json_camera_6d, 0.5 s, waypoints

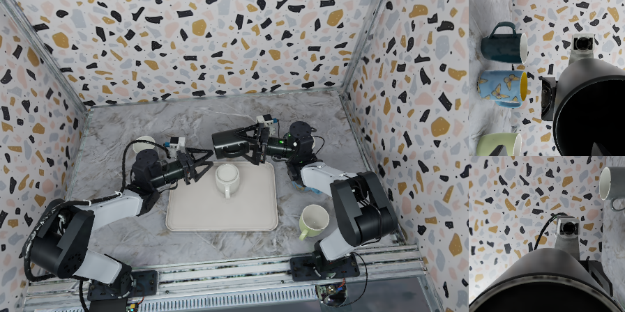R 10 -42 853, -98 -15 13, 3 56 83, 81. L -77 8 871, 89 -34 30, 5 -58 -81, 54. Camera 943, -2 -54 -84
{"right": {"position": [0.010, -0.042, 0.853], "rotation": [0.193, -0.815, 0.546, 0.027, 0.561, 0.828], "gripper": 0.081}, "left": {"position": [-0.077, 0.008, 0.871], "rotation": [-0.445, -0.740, 0.505, 0.050, -0.583, -0.811], "gripper": 0.054}}

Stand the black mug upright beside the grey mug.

{"right": {"position": [0.010, -0.041, 0.854], "rotation": [0.193, -0.814, 0.548, 0.028, 0.563, 0.826], "gripper": 0.039}, "left": {"position": [-0.043, -0.014, 0.882], "rotation": [-0.457, -0.739, 0.494, 0.038, -0.571, -0.820], "gripper": 0.054}}
